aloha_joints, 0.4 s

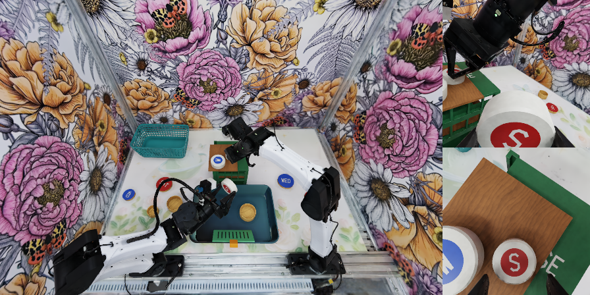R joints 39 114 111 -58 4 4, 389 -1 210, 43 26 -87, 55 -84 2, 51. L joints -58 59 15 45 -13 -14, 208 34 230, 70 -72 0, -69 -68 25, 63. Camera -133 47 886, 64 1 -77, -1 -100 -2
[-1.014, 1.029, 0.258, 0.780, -0.223, -0.242, 0.68, 0.682, 1.993, 1.945, -1.004, 0.066, 0.072, 0.55]

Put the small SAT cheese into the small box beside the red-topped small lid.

[-1.014, 1.029, 0.258, 0.780, -0.223, -0.242, 0.56, 0.674, 2.015, 1.928, -0.939, 0.041, 0.057, 0.54]
